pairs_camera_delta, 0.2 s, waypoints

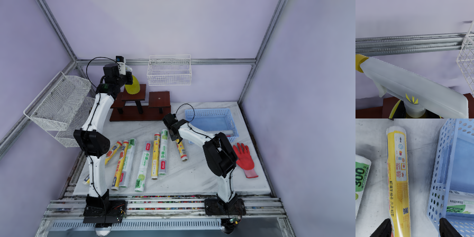R 14 93 927, 12 14 98, 94 -33 -7, 55. L -292 -266 876, 12 -55 82, 99 9 -8, 20. Camera 884, -1 -63 -78

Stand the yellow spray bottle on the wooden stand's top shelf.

R: position x=-12 y=+1 z=+3 rotation rx=+0.0 ry=-3.6 rz=-2.3 grip=-1 | L: position x=+0 y=+1 z=+0 rotation rx=-0.1 ry=+0.1 rz=-0.3 grip=-20
